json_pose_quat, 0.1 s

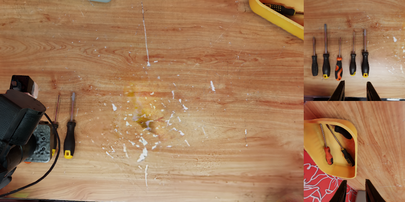R 452 -375 154, 30 15 -94, -84 50 -19, 27. L 199 224 143, 30 0 -95, -1 -100 -1, 33. Camera 157 0 763, 18 0 -98, 4 -100 1
{"right": {"position": [0.452, -0.375, 0.154], "rotation": [0.172, -0.499, 0.849, -0.012], "gripper": 0.027}, "left": {"position": [0.199, 0.224, 0.143], "rotation": [0.003, -0.988, 0.005, -0.152], "gripper": 0.033}}

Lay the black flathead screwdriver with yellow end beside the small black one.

{"right": {"position": [0.452, -0.376, 0.153], "rotation": [0.167, -0.502, 0.849, -0.019], "gripper": 0.028}}
